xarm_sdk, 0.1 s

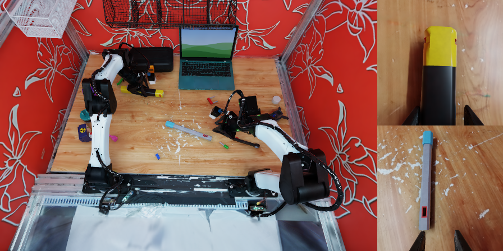R 243 -153 88, 25 66 -71, 94 -34 1, 31. L 474 197 26, -9 -50 -86, -99 10 5, 49. Camera -154 -33 869, 46 0 -89, 2 -100 1
right.set_servo_cartesian([243.2, -152.6, 87.7, 179.0, -44.6, 71.0])
right.set_gripper_position(273)
left.set_servo_cartesian([473.6, 197.4, 25.7, 176.9, -30.4, -93.9])
left.set_gripper_position(432)

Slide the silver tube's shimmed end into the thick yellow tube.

right.set_servo_cartesian([243.2, -152.4, 88.0, 179.0, -44.7, 71.0])
right.set_gripper_position(272)
left.set_servo_cartesian([480.0, 188.0, 26.9, 180.2, -29.6, -95.7])
left.set_gripper_position(434)
